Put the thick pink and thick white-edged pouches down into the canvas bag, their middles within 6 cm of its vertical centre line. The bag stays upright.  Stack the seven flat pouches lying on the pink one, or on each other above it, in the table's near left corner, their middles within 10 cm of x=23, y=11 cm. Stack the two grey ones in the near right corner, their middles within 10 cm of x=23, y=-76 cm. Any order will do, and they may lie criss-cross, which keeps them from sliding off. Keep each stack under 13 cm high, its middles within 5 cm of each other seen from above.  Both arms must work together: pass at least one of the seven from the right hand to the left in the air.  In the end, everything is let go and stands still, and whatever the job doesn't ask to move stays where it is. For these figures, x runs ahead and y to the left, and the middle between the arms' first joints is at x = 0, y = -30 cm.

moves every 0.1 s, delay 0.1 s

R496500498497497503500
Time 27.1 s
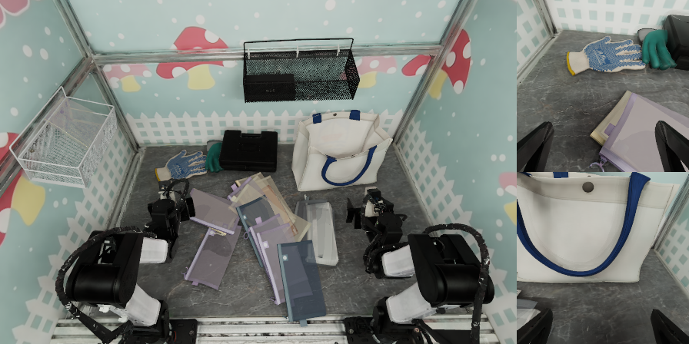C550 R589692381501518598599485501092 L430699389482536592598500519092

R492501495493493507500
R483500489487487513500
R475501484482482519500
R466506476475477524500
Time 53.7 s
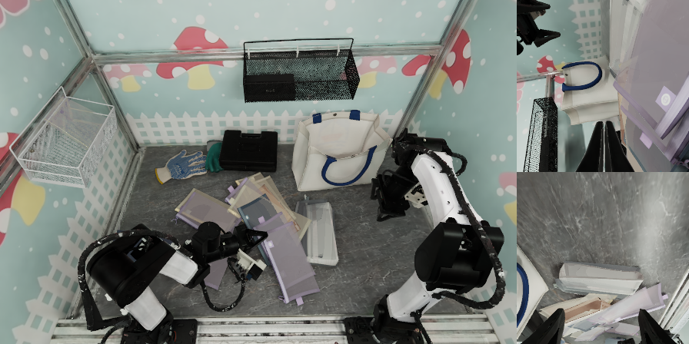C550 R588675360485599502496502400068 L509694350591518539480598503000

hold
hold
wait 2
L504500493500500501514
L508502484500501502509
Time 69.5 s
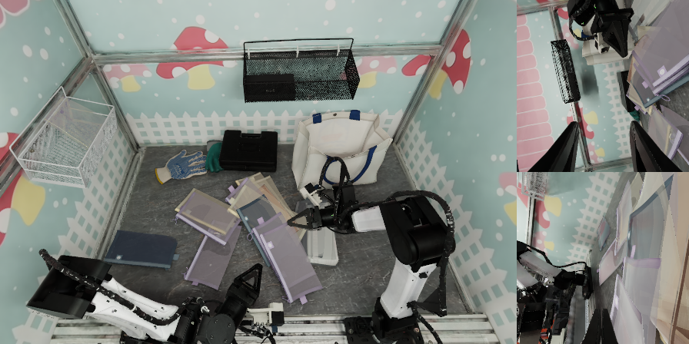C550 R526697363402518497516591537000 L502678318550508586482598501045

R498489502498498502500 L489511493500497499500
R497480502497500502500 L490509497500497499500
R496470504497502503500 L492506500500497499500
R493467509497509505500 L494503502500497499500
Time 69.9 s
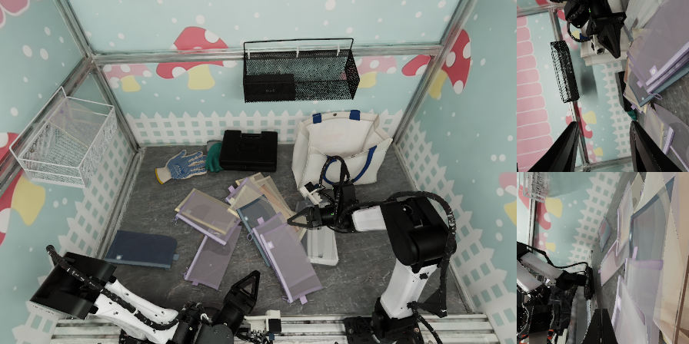C550 R526695363402518497515592536000 L501681315551508586482598501045

R490472515496515506500 L495502502500497499500
R490477521493524507500 L495502501
R491473530492532509500 L496502501
R496470531495531509500 L497502501
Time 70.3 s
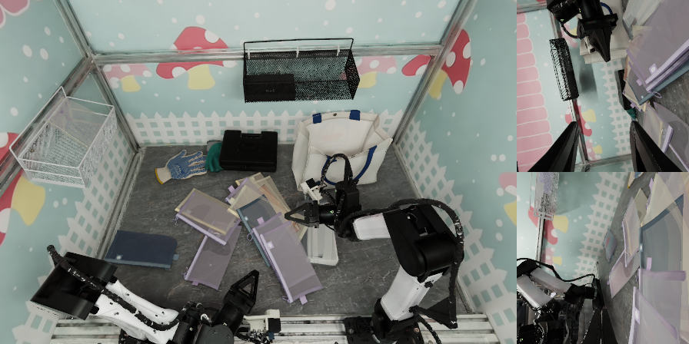C550 R523689364401514509516595528000 L500681315549508587483598501045

R500470529497527509500 L497502501
R503477524499519507500
R503487517499512505500
R502494510500507503500
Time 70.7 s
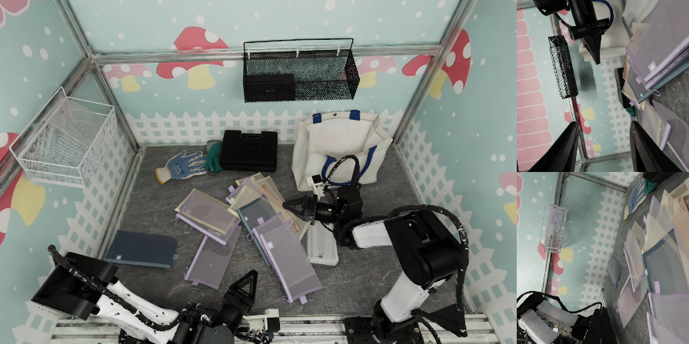C550 R522682371406509532516597520000 L499681315548508587483599501045

R501496506500504502500
R500498504
R500498503
R500499502
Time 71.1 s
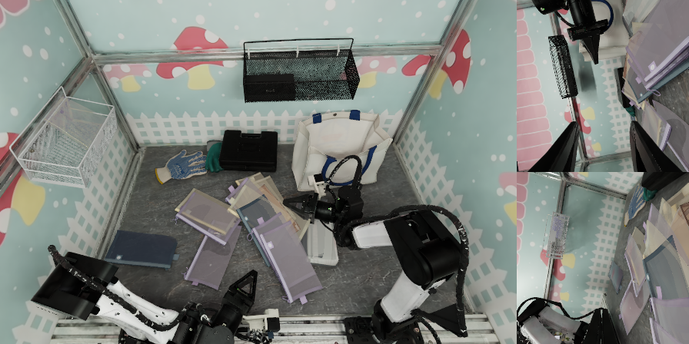C550 R523681371406508534515597519000 L499681315548508587483599501045

hold
hold
R500502500
R500503500
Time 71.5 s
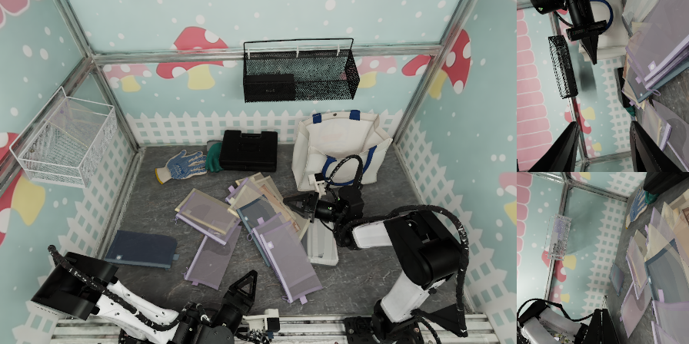C550 R523681372407507535515597520000 L499681315548508587483598501045

R500503500
R500503500
R500503500
R500503500
R500502500
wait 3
R509501502494505497514 L506502505500503500500
R518500503487509494508 L511504510500505501500
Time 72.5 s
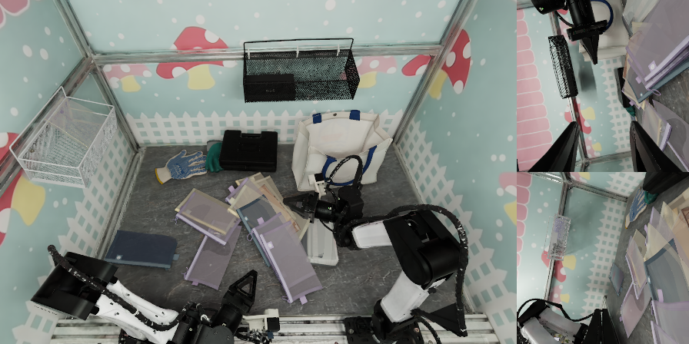C550 R523681372407507535515597519001 L499681315548508587483598501045

R531498504479515491510 L521509522499510502500
R540495505475519489500 L529512531499515502500
R546500507469522487511 L531513536498520502500
R548505509465523486508 L533513534498526501500
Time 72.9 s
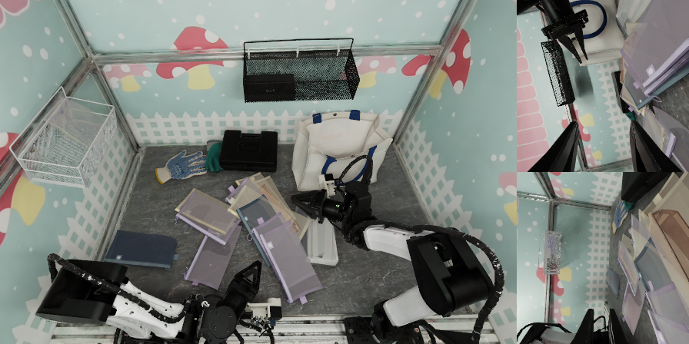C550 R531679372413520545523597501014 L502686325551512585477597500045

R552509504461525485514 L529510530498529500495
R556511498457526484510 L526510526499531500495
R561511488455527483515 L517510520500533500495
R564510480453528483510 L511509518500533499500
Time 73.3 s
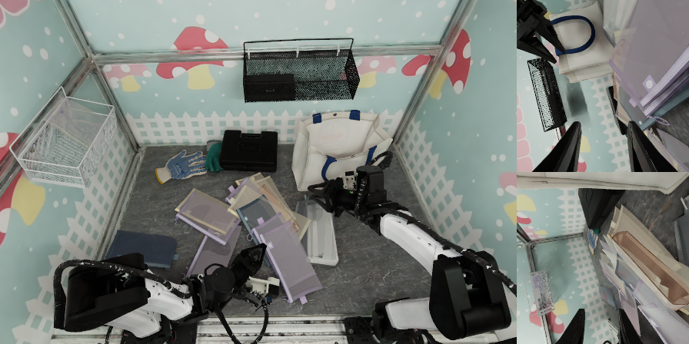C550 R545677377430547554531588464032 L505694340563519576472596499040

R566510469452529483515 L501509512500533499500
R567512460450530484510 L495508508501534500500
R566514453448530484516 L493513502502533500500
R565512448448531484511 L493519499502532500500
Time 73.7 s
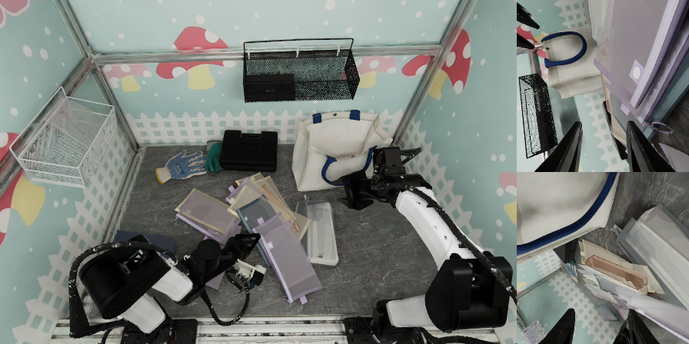C550 R564675375455576547526561425051 L500700350576524560470595500039

R560508449451529485514 L505519493503526499500
R556504450454527485508 L515510494505519496500
R543502456462521488507 L517497494507513495500
R531500461470516491500 L512490497507509495500
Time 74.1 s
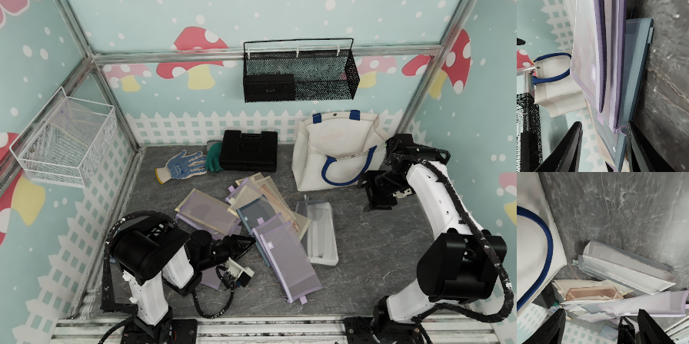C550 R582676368477595521507523403067 L498710351585529544468595501039

R517498467480510495500 L508487499507506496500
R509496474486507497500 L506491500505504497500
R505494481491505498500 L504494500504503498500
R504494485493504499500 L504495500503503498500
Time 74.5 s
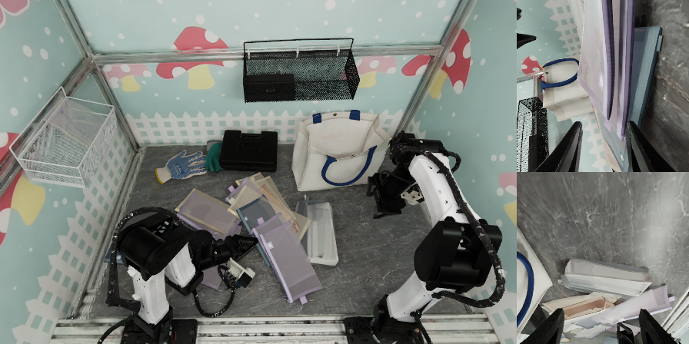C550 R587677363484598507500507400069 L500708350588524542470595506039

R504495487495503499500 L503497500502502499500
R503495488495502499500
R503495490496502500500
R502496492497501500500
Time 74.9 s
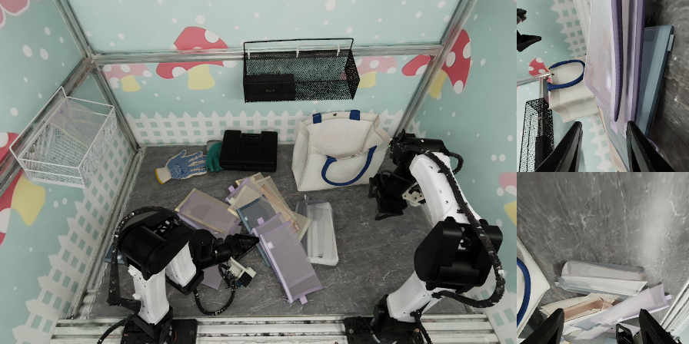C550 R587676361485599504498504400069 L501707350589522541472596509039

R501498494
R500500497
hold
hold
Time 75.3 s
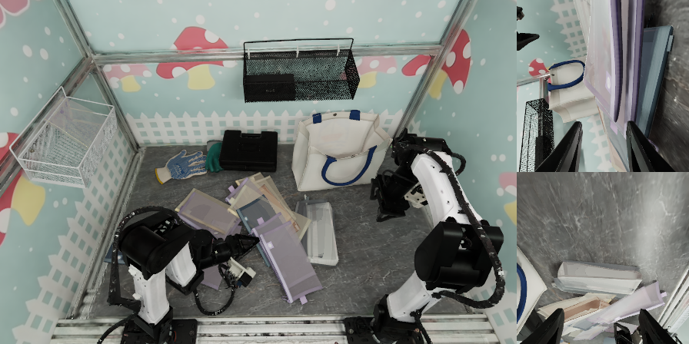C550 R588676360485599502497501400069 L501707350589522540472596509039

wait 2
L503501505
L506500509
L511502511
L513506508
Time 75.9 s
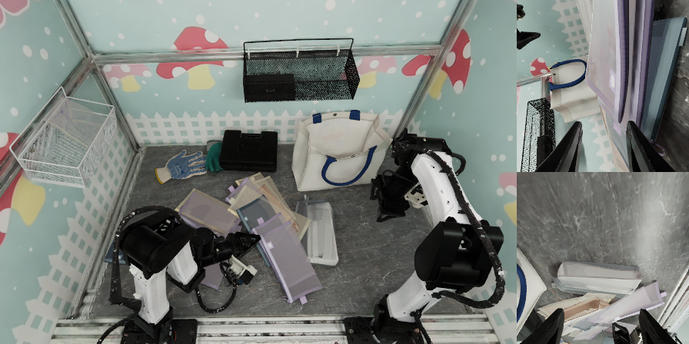C550 R588676360485599502497501400069 L503706352589521540473596511039

L511510505497499502500
L509509505497499502500
L506506506497498501500
L506505506497498501500
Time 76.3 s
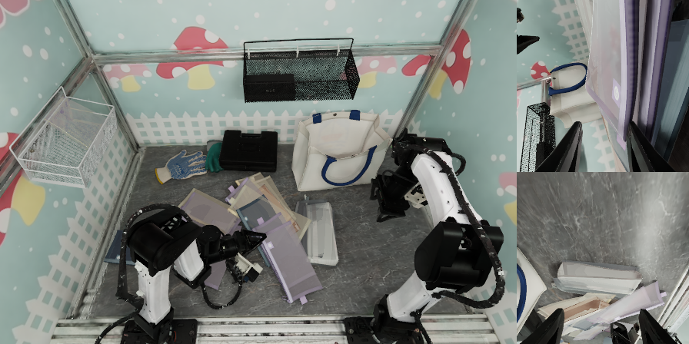C550 R588676360485599502497501400069 L507706354590521539473596512039

L506505505497498501500
L506505505497498501500
L506506505497497501500
L503506504497497501500
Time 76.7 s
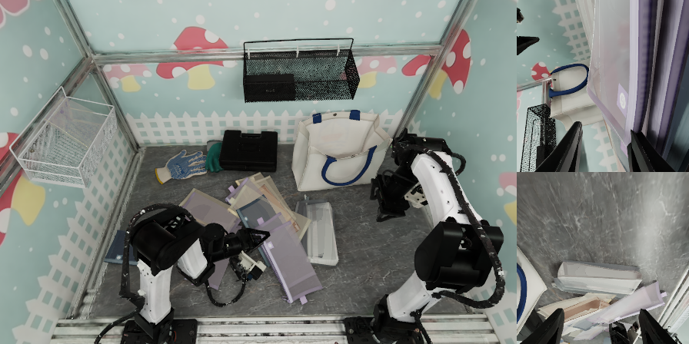C550 R588676360485599502497501400069 L510706355590520539473595513039

L500506503496497501500
L498504502497498501500
L498504502497498501500
L498503502497498501500
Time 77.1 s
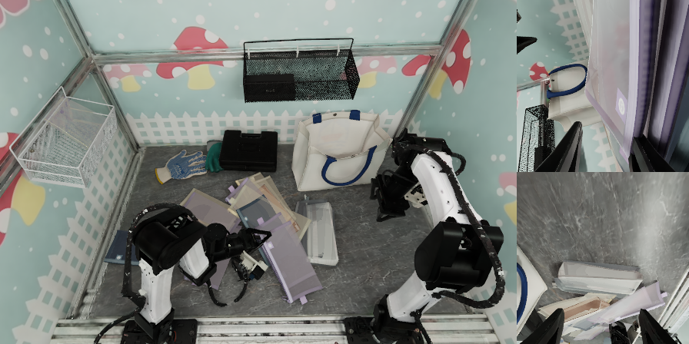C550 R588676360485599502497502400069 L511707355590521539472595512039

L498502502498498501500
L499501502
L499501502
L499501501
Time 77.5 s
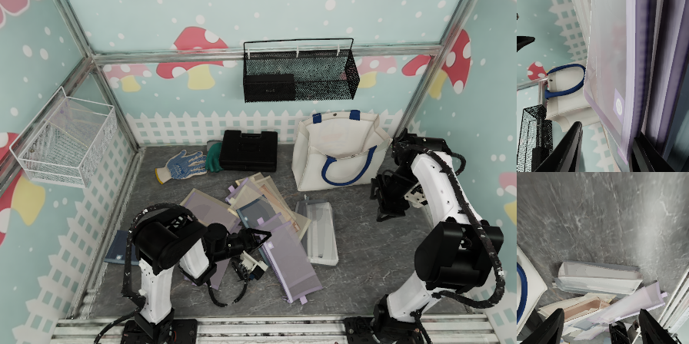C550 R588676360485599502497502400069 L511708355589522539472595511039

hold
hold
hold
hold
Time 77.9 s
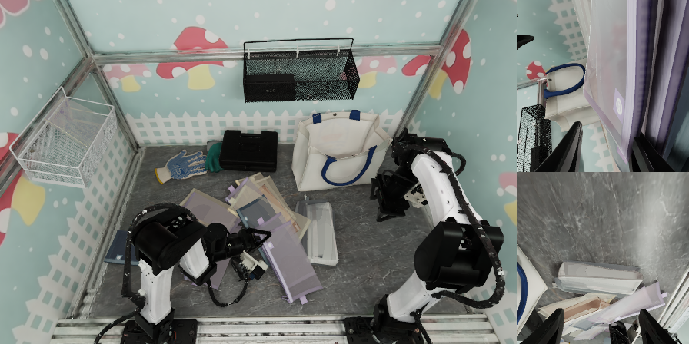C550 R588676360485599502497502400069 L510708356589522540472595510039

hold
L499500500500500499489
L499499500500500499489
L500494501502501497477
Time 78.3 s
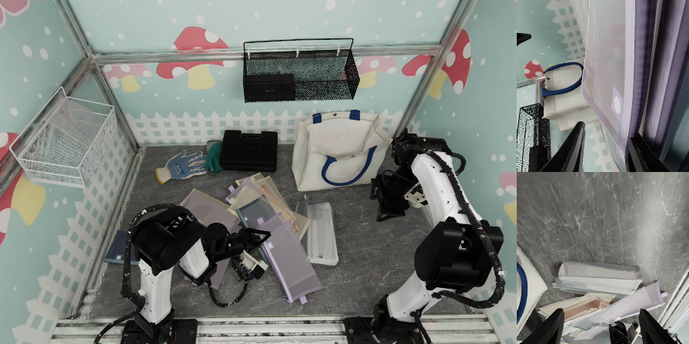C550 R588676360485599502497502400069 L510708356588523541471595509028

L501490500503502495482
L503486502505502493481
L506483503506503492490
L505486502505502493500
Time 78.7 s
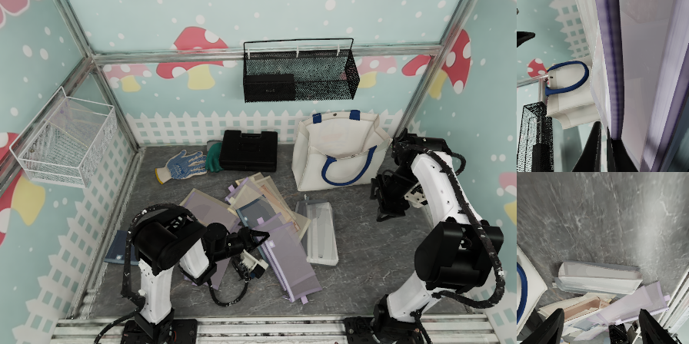C550 R588676360485599502497502400069 L511706356589520541474596511003

L503490501503502495500
L502481501504502496500
L502473500503502497498
L502462500504502497498
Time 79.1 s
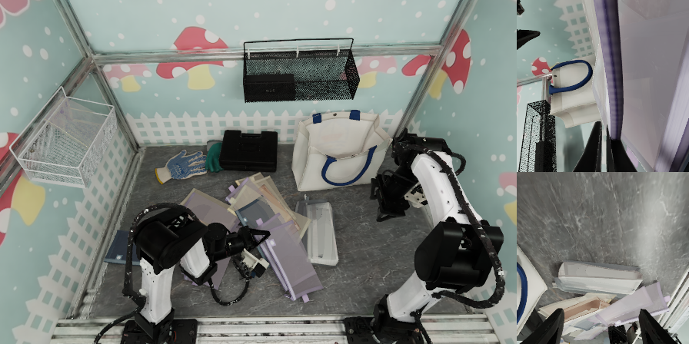C550 R588676360485599502497502400069 L511705357589518541475596511003

L502456500503502497498
L502472500501502498498
L502489500
L502501499
